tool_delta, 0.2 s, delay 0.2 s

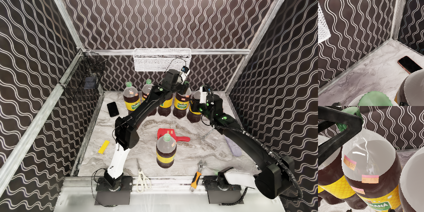R 204 595 516, -32 38 87, 93 32 20, 35. L 159 545 611, 64 37 68, 73 1 -69, 56. Camera 884, 0 78 62, 100 0 0

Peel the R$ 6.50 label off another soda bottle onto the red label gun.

R500500500500500500499 L496502515500499500490
